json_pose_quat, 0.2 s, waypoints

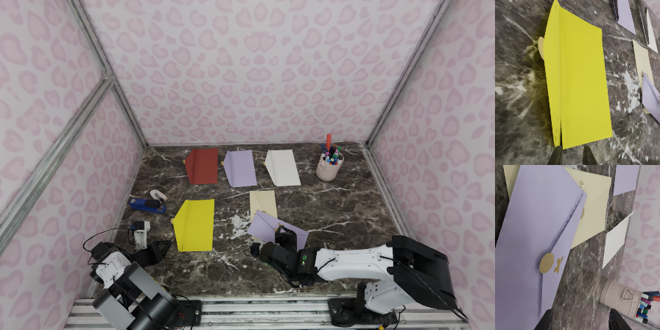R 227 -67 87, 83 4 -55, 55 5 83, 41. L 200 339 74, 67 -48 -57, -3 -78 62, 17. Camera -114 55 890, 63 0 -77, -1 -100 0
{"right": {"position": [0.227, -0.067, 0.087], "rotation": [0.329, 0.602, 0.644, 0.339], "gripper": 0.041}, "left": {"position": [0.200, 0.339, 0.074], "rotation": [0.312, 0.880, 0.105, 0.343], "gripper": 0.017}}

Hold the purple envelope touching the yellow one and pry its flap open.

{"right": {"rotation": [0.330, 0.603, 0.642, 0.339]}, "left": {"position": [0.203, 0.333, 0.077], "rotation": [0.313, 0.881, 0.077, 0.347], "gripper": 0.058}}
